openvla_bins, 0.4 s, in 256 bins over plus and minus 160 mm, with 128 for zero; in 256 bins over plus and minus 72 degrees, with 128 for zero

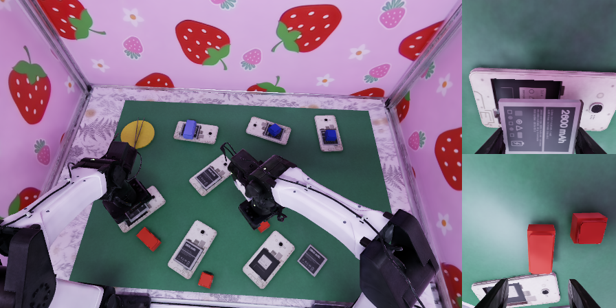R 79 164 740, 1 49 87, 81 -51 28, 56. L -274 156 784, 0 49 87, 74 -58 33, 63. Camera 805, 0 -48 -88

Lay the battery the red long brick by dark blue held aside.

128 127 127 128 128 128 155 207 128 133 127 129 131 132
